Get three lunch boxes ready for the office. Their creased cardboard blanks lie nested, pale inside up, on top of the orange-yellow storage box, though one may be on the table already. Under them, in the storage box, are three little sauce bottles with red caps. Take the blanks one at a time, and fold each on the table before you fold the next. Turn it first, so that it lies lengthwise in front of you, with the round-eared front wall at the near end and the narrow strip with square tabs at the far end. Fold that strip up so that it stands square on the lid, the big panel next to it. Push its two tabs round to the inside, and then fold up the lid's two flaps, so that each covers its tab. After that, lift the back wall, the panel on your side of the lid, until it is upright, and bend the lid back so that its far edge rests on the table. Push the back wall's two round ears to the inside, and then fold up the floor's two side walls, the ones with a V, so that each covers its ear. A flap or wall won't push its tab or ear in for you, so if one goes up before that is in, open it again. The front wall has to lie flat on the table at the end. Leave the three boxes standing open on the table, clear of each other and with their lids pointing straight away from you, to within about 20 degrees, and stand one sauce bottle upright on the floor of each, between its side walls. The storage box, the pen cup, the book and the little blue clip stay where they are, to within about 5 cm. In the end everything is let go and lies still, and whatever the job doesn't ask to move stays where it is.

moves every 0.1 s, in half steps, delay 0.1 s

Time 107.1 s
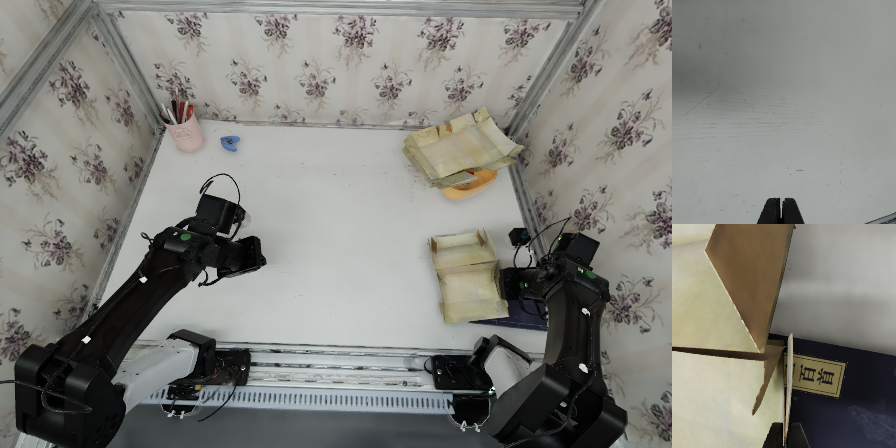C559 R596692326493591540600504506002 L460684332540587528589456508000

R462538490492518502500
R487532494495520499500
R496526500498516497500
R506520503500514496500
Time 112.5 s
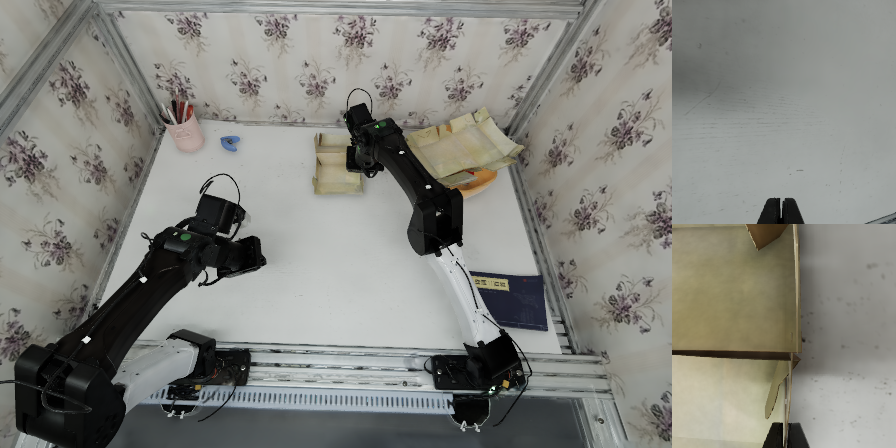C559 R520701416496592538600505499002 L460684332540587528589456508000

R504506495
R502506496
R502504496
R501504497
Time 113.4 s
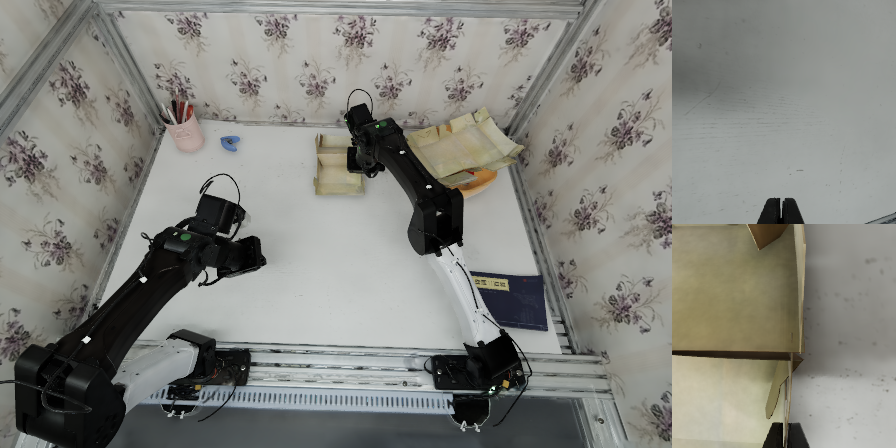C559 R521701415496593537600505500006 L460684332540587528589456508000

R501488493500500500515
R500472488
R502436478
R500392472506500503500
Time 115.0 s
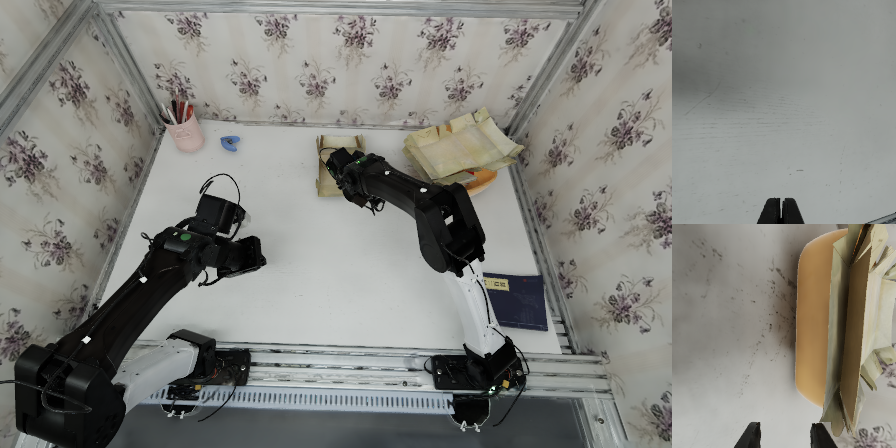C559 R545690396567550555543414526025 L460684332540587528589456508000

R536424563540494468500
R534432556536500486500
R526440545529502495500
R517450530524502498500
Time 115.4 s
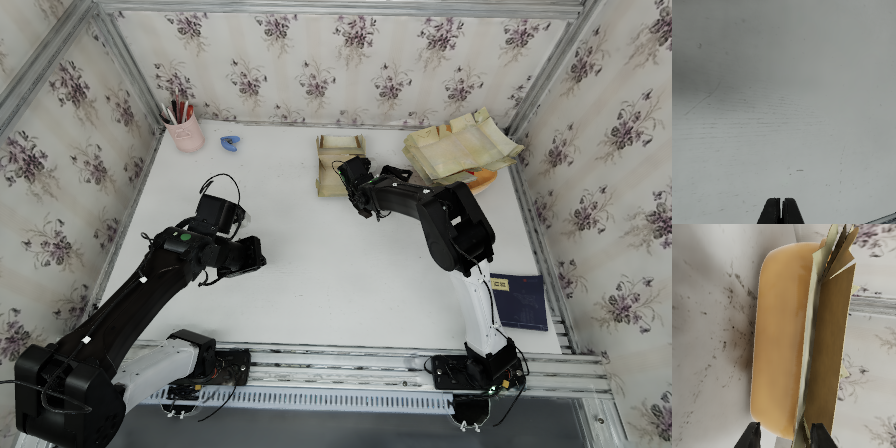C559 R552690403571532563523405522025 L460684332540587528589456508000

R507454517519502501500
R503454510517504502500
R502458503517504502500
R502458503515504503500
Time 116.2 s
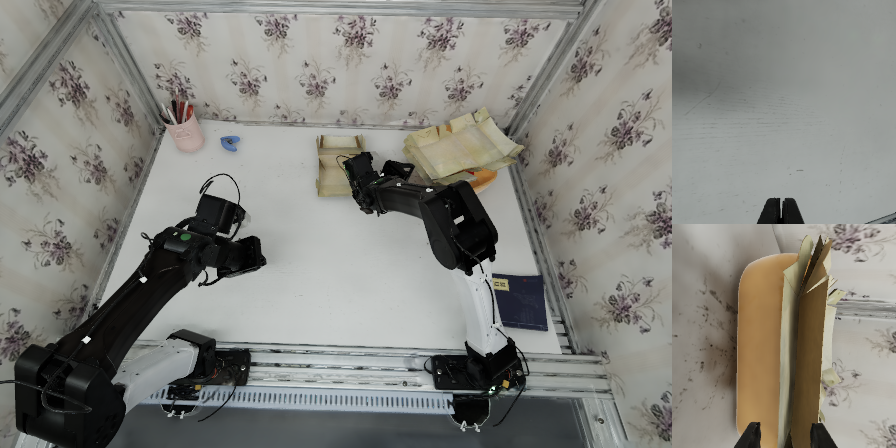C559 R553687406571527565522404516025 L460684332540587528589456508000

R502478499508502502500
R502494499
R500506500
R499510498
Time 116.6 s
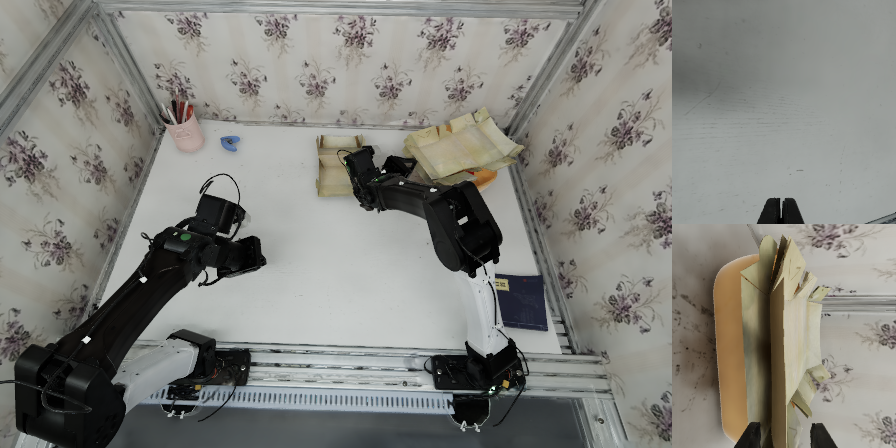C559 R553683406571525566523403511025 L460684332540587528589456508000

R500508500
R500508500
R500508500
R498506501
R498506501
R498506501
R498506501
R498506501
R498504501
R498506501
R498504501
R498504501
R498504501
R505506504
R510508510
R518510520
R526514525
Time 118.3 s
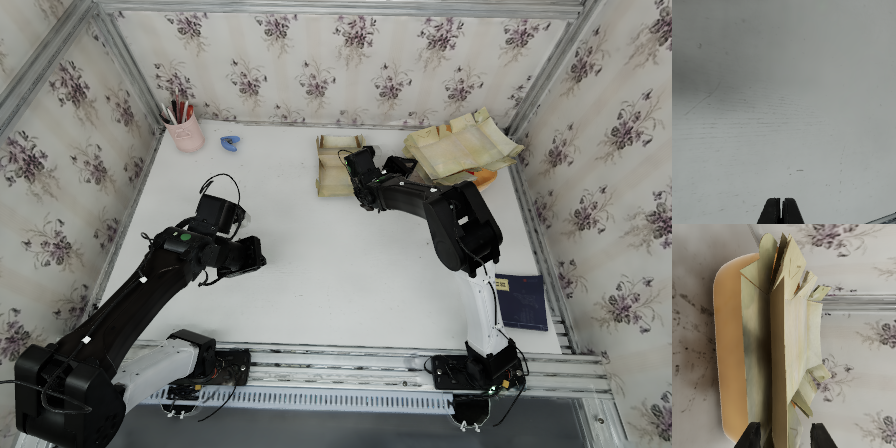C559 R554683406572525565524403510025 L460684332540587528589456508000

R527518528
R526524529
R518524524495498499500
R514522520495496499500
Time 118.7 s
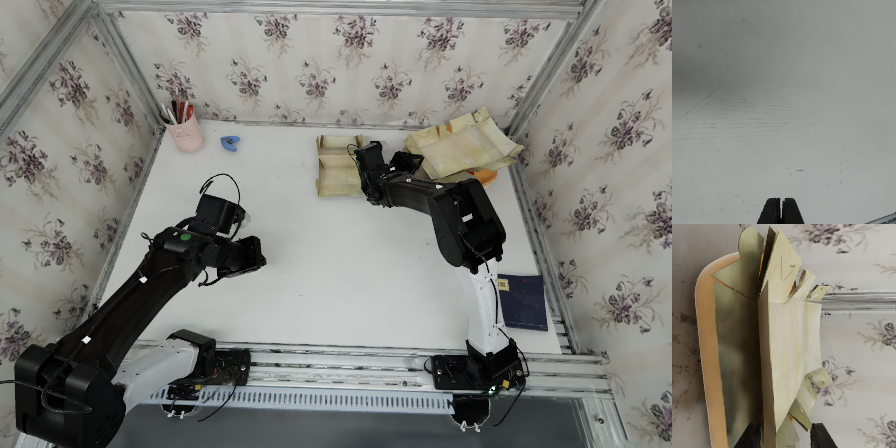C559 R559683410572524564524403509025 L460684332540587528589456508000

R506518515495496499500
R503510514
R500510509
R498510508
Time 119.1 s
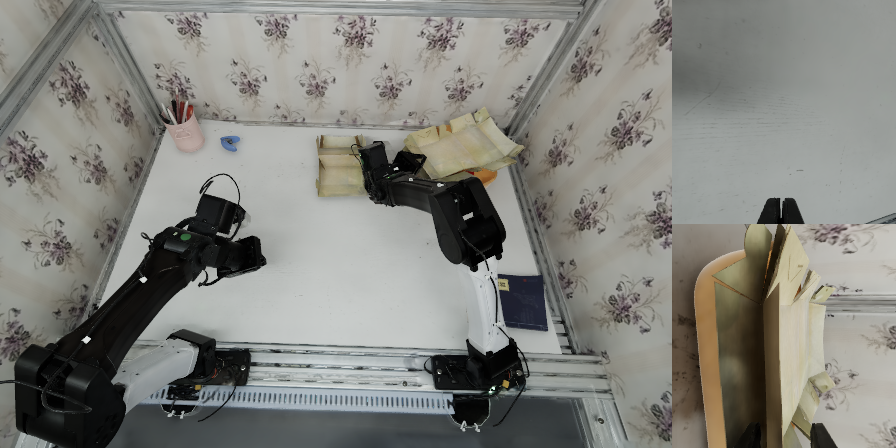C559 R561685412572525564524403511025 L460684332540587528589456508000

R497510506497498499495
R499510505497498499495
R499510505497498499492
R499506505500498500492
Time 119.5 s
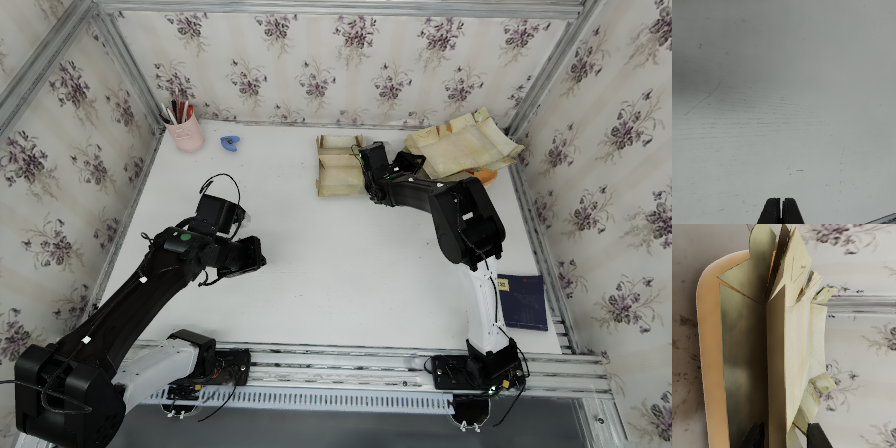C559 R561686412572525564523403512020 L460684332540587528589456508000

R499502505500498500492
R500498504500500500495
hold
hold
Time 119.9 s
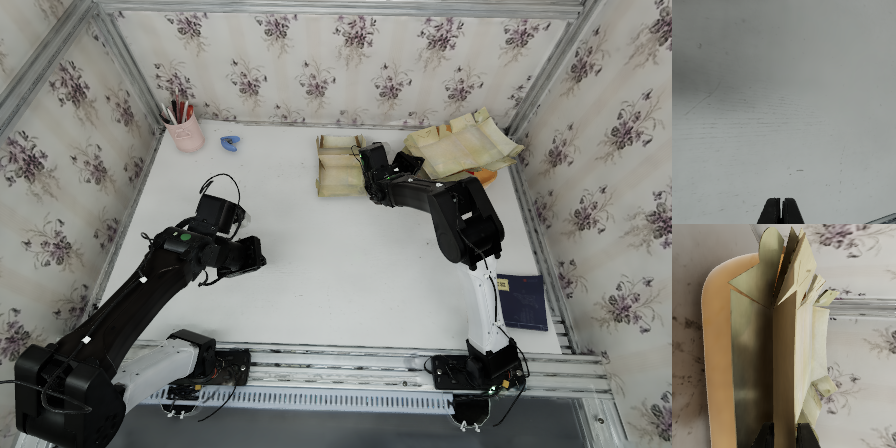C559 R561686412572526565523404513011 L460684332540587528589456508000

hold
hold
hold
hold
R501502497500500500495
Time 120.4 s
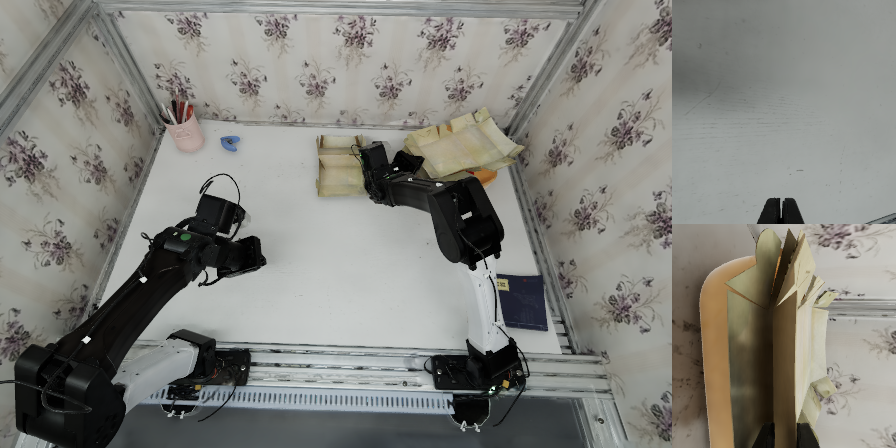C559 R561686413572526565523404512010 L460684332540587528589456508000

R501502497500500500495
R501502497500500500495
hold
hold
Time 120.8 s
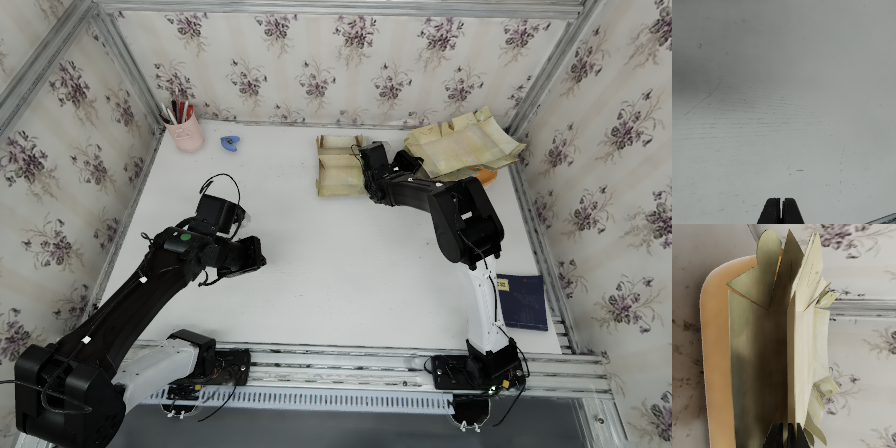C559 R561686413572526565523404512002 L460684332540587528589456508000

hold
R496490498500500500506
R493476495
R489452493501500497500
R486426492504500495500
R487398494509502492500
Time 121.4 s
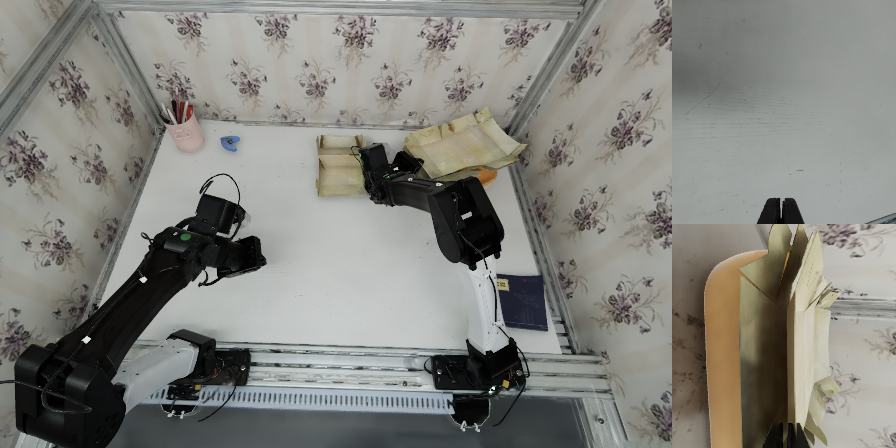C559 R561686412572527564522404515002 L460684332540587528589456508000

R484376493514502488500
R484386493513500490500
R487408494513500495500
R490430494512500498500
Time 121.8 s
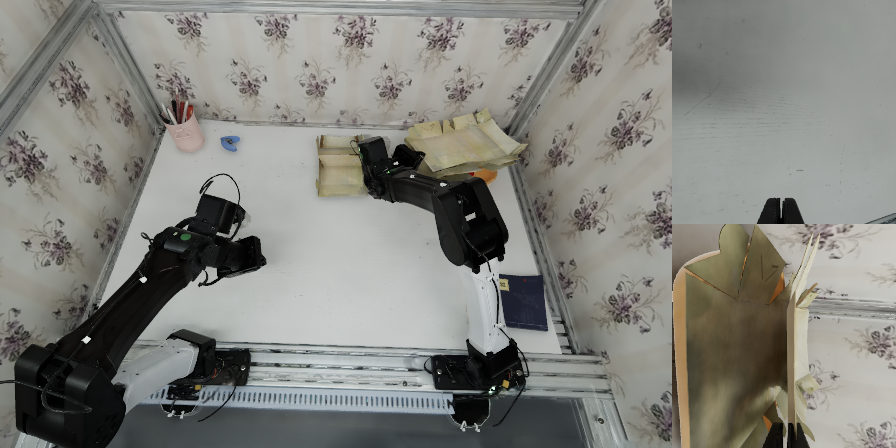C559 R560678412573523564517403515002 L460684332540587528589456508000

R491444496512502500500
R491448496512502500500
R491448496513502502500
R491452496510500501500
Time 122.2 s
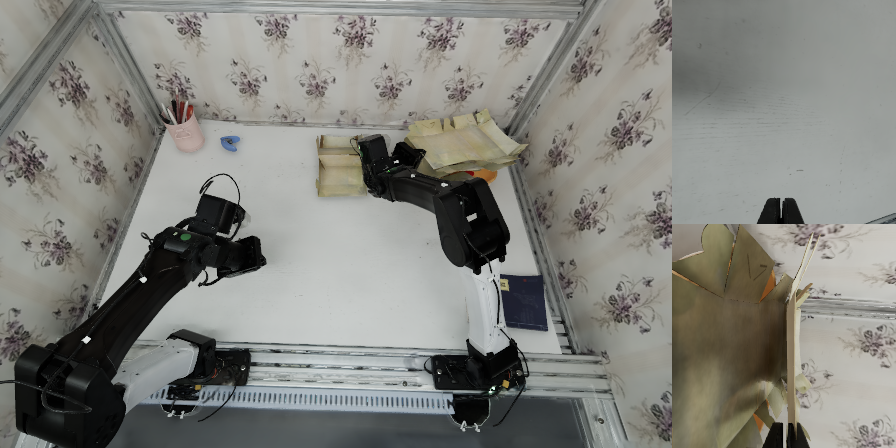C559 R560676412574521564516402514002 L460684332540587528589456508000

R493460499508500502500
R496476500505500501500
R498496501
R500510500
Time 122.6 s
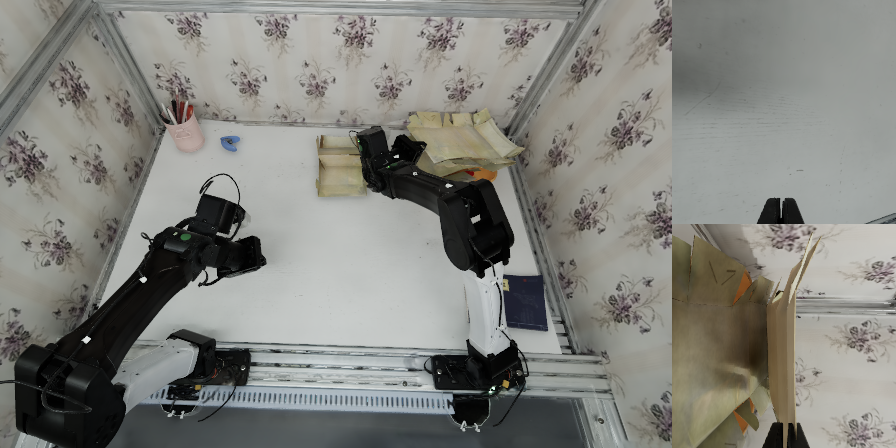C559 R559669412574519565517402509002 L460684332540587528589456508000

R500512500
R500512500
R500512500
R500512500
R500512500
R500512500
R500510500
R500510500
R500510500
R500510500
R500510500
R500508500
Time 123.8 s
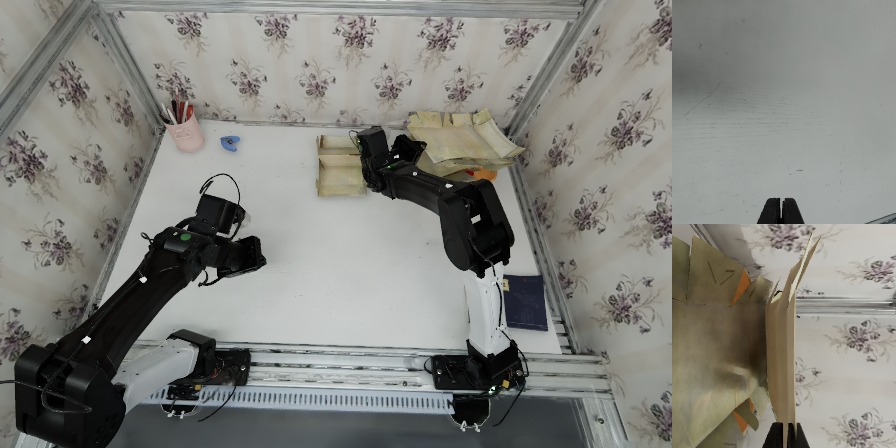C559 R559669412574519565517402509002 L460684332540587528589456508000

R500508500
R500506500
R500506500
R498504501
R500504500
R495478499504500491500
R490452494508500482500
R481412490510502478500
R474372487515502478500
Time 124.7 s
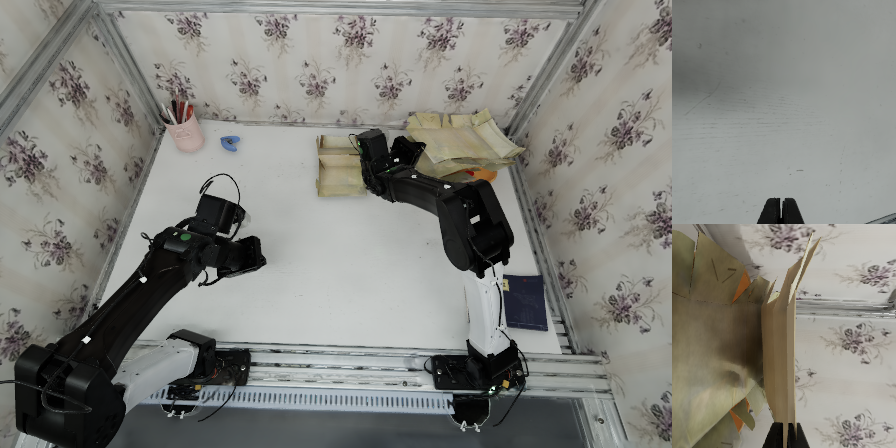C559 R558669411574516566511401511002 L460684332540587528589456508000

R462344466518498483500
R454328443520492486500
R445358403518478495500
R438396374517466502500
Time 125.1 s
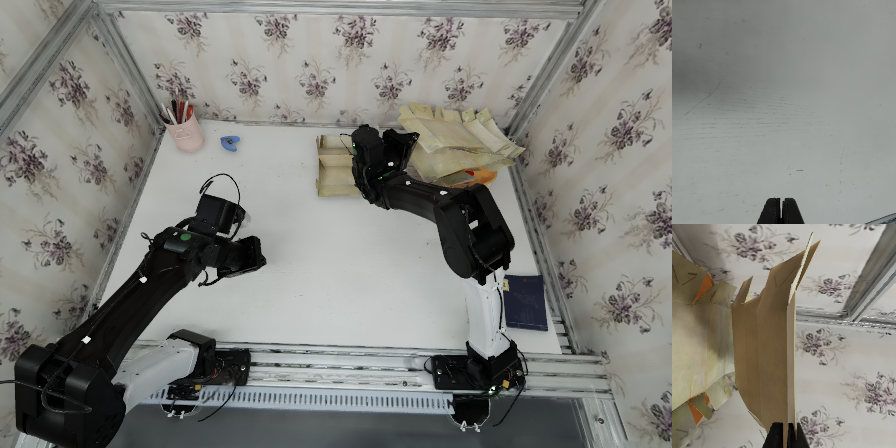C559 R550656407571505570499400509002 L460684332540587528589456508000

R434440360514458504500
R428464366511454507500
R427474371511450507500
R425476372510450510500
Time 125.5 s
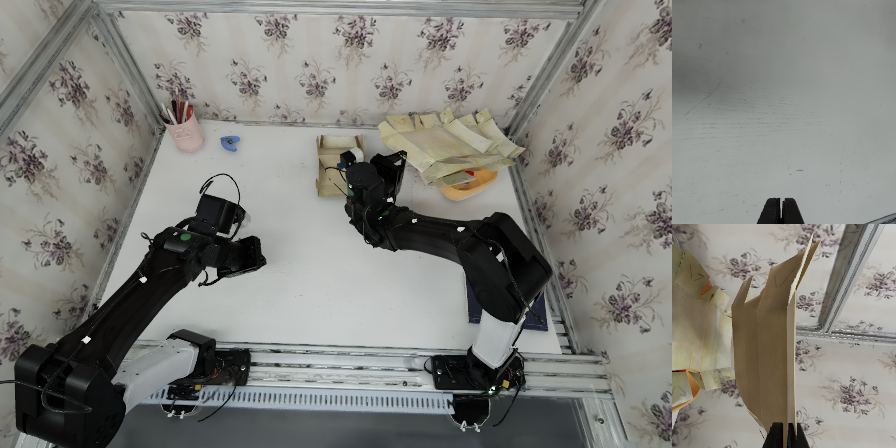C559 R537651381551503586494400507002 L460684332540587528589456508000

R427476371510450513500
R427476371511450515500
R427480371509450516500
R429484370506452515500
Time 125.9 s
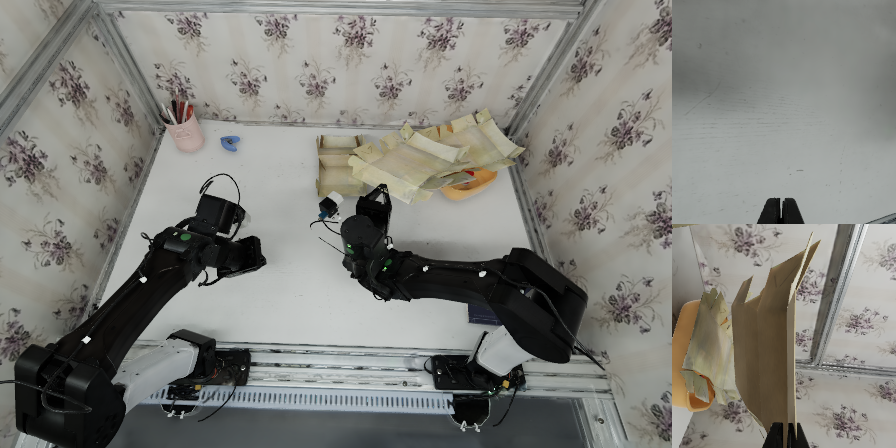C559 R525652362528502596493400504002 L460684332540587528589456508000

R429486370504452516500
R430488369503452514500
R436494371501454511500
R437498370500456509500
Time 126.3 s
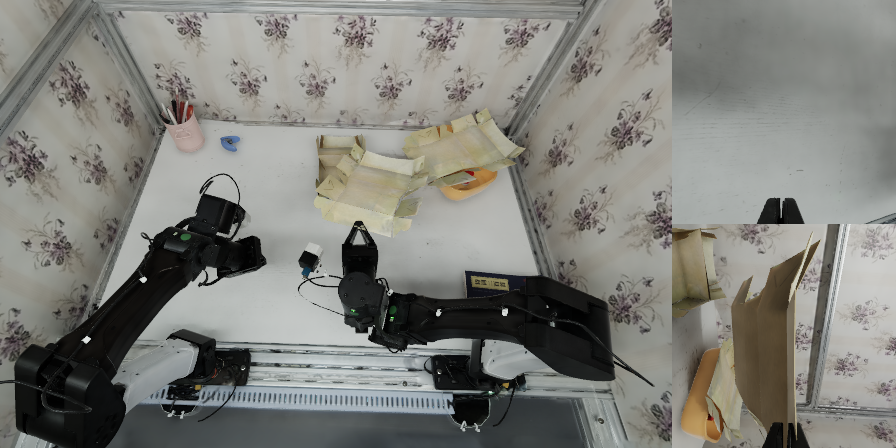C559 R511652339497502600495400501002 L460684332540587528589456508000

R443518380499462510500
R449540391499466510500
R471584433496480509500
R487622468494492510500
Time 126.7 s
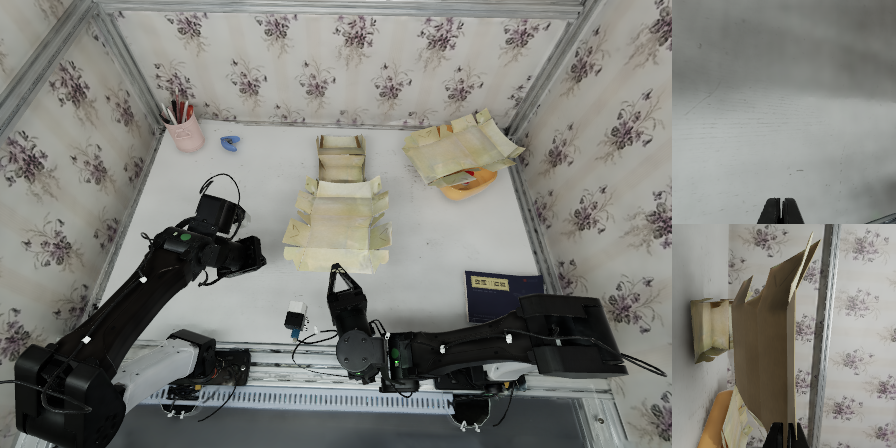C559 R500658318473502596494400501002 L460684332540587528589456508000

R499638489480500514500
R501634490468504521500
R499608482443504525500
R493602476424504520500
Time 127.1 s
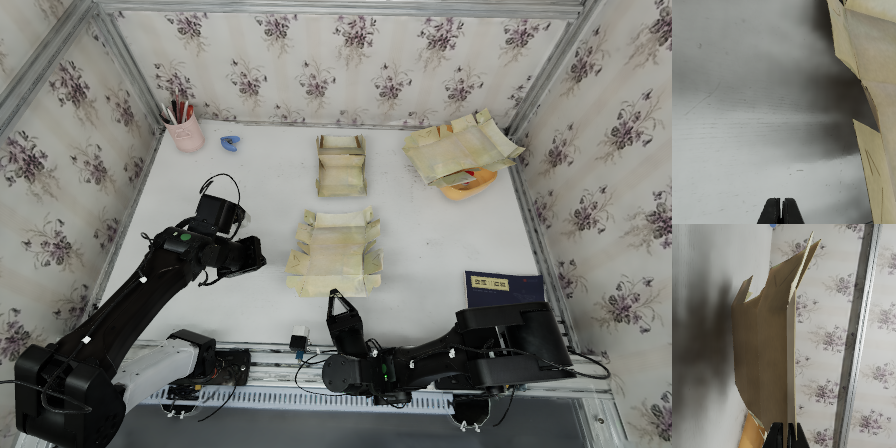C559 R499681315471511595492401509002 L460684332540587528589456508000

R498592480416502511500
R514588488417504504500
R522574494427504500500
R517554497436504502500
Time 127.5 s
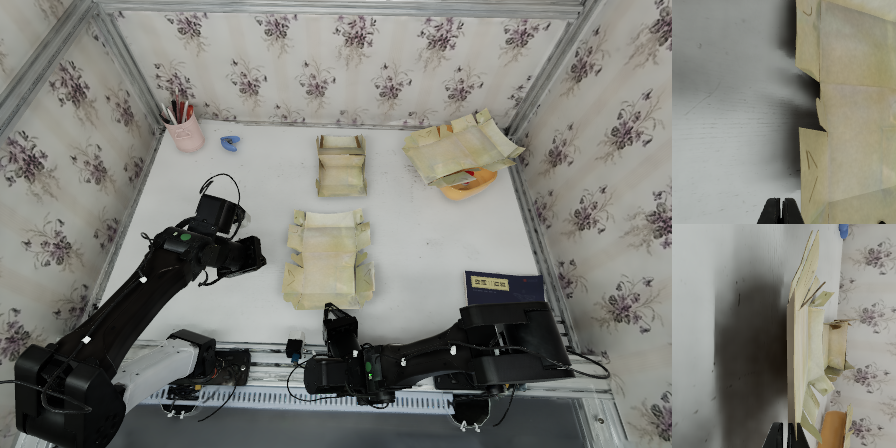C559 R498695312469542585498410544002 L460684332540587528589456508000

R506532494451502503500
R498516492462502506500
R494500494476502507500
R494492497483502507500
